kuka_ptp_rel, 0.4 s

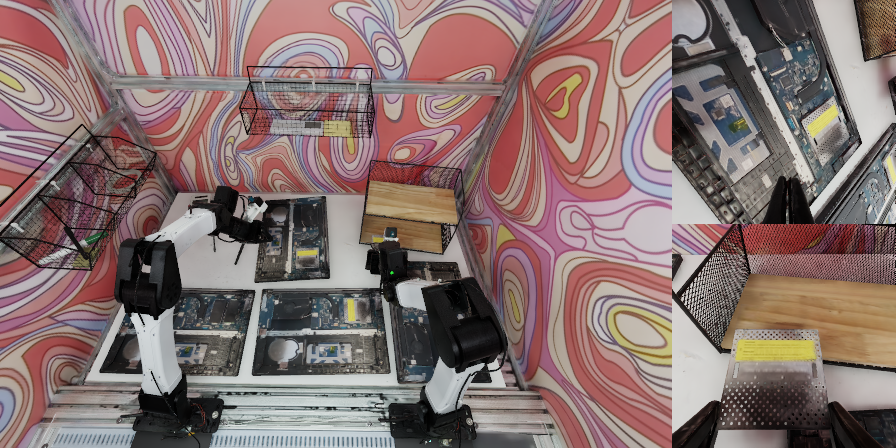R joints 16 102 43 24 13 11, 442 -221 62, 84 -2 -54, -3 -100 -2, 77. L joints -6 122 96 -42 37 4, 476 155 87, 24 -63 -74, -35 -77 54, 0. Camera -85 -71 846, 64 1 -77, 2 -100 1

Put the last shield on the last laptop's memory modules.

R: PTP_REL {A1 5.72, A2 -7.72, A3 -4.23, A4 -3.18, A5 -2.14, A6 -1.52}
R: GRIP(67.0)
